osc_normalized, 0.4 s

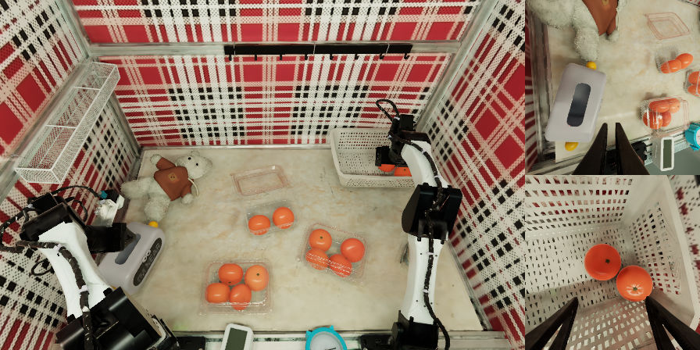R 582 -435 107, 42 -31 -85, -27 -94 21, 89. L 230 402 210, 44 -27 -86, -6 -96 27, 12. Camera -120 55 890, 64 0 -77, -1 -100 0

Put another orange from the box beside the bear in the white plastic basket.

[-0.061, 0.261, 0.075, 0.080, 0.049, 0.020, -0.91, 0.000, 0.000, 0.000, 0.000, 0.000, 0.000, 0.75]
